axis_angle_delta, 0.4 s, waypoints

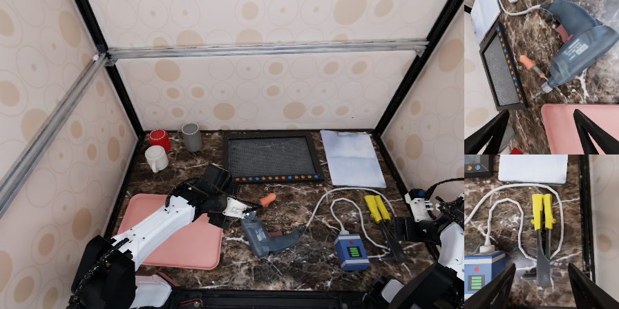R 202 -426 116, 49 2 -87, -1 -100 -2, 80. L 264 107 140, 35 -44 -82, -81 30 -51, 94. Camera -143 84 877, 65 3 -76, 2 -100 -3

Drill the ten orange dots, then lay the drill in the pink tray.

right position: 0.0 0.0 0.0; gripper: 7.9
left position: -3.6 -4.4 -0.1; rotation: 0.66 0.25 -0.71 31.5
